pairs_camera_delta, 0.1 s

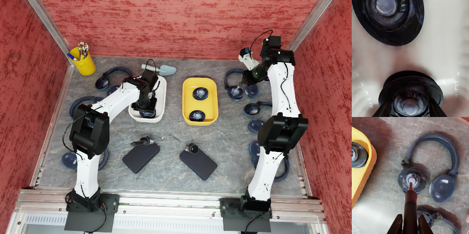R 307 -161 890, -14 9 99, 89 -42 16, 16. L -136 -35 971, 1 31 95, 98 17 -7, 44. Camera 901, 1 -43 -90

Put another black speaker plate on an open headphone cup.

R: position x=-1 y=-7 z=-31 rotation rx=+3.8 ry=+0.4 rz=-0.2 grip=-16 | L: position x=-1 y=+7 z=+4 rotation rx=-1.7 ry=-0.4 rz=+0.7 grip=-19
